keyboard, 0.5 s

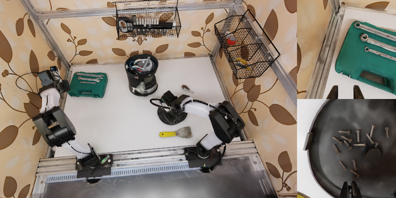R 121 923 416, -9 99 12, 79 0 61, 4. L -523 782 573, -19 71 67, 97 1 26, 19. Camera 956, -2 86 52, 100 2 0

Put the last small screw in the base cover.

R> d1 f5 z14 L> x1
